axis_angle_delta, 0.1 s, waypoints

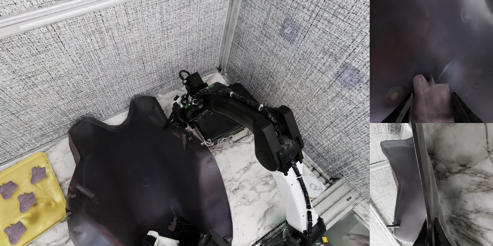R 516 -138 112, 18 80 -57, -38 -47 -79, 7. L 210 -9 58, 67 -10 -73, 55 -59 59, 50. Camera 152 -2 752, 46 -27 -85, -51 -86 -1

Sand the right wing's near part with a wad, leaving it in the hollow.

right position: 0.0 0.1 0.0; rotation: -0.32 0.80 -0.51 0.7; gripper: 0.1
left position: 0.3 -0.4 0.7; rotation: -0.82 -0.55 0.15 1.0; gripper: 1.1
